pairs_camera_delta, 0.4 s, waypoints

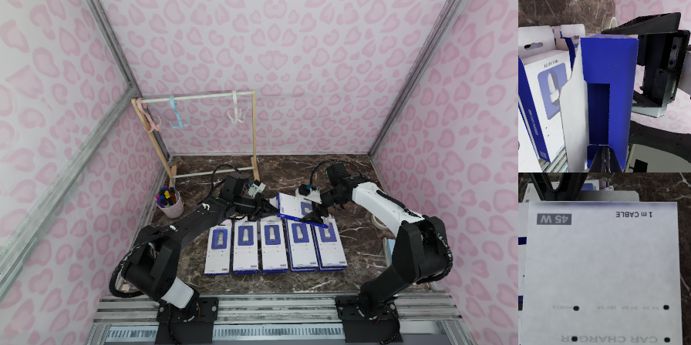R 165 140 819, -74 42 52, 4 -75 66, 89. L 56 140 775, 93 23 29, 37 -61 -70, 0. Camera 876, 0 -64 -77

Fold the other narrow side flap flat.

R: position x=+14 y=-9 z=+5 rotation rx=+0.3 ry=+1.4 rz=+2.3 grip=-2 | L: position x=-13 y=-34 z=+7 rotation rx=+3.7 ry=-0.7 rz=-5.8
